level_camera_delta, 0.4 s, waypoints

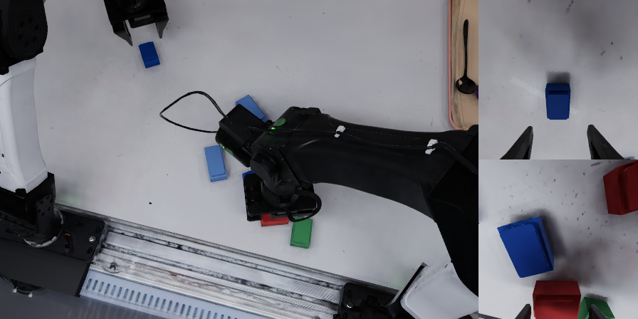R 56 683 214, 2 100 -2, 100 -2 10, 56. L -195 651 564, -1 100 -1, 95 1 33, 53. Camera 720, -1 91 41, 100 1 0

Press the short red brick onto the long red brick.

R497517503500500501499 L500500501500500499499
